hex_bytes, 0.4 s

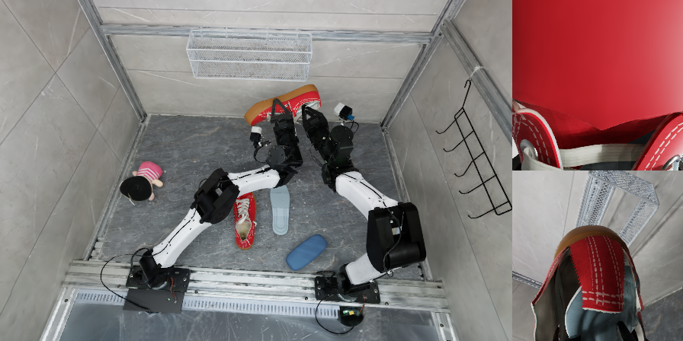R 157 602 629, -37 -12 92, 32 91 25, 27. L 72 617 660, -24 -37 90, -19 -89 -42, 86. Camera 938, 0 83 56, 100 0 0

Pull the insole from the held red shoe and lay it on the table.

8057FA7FC80A7FC801B4A80A7F97FE80080080084D
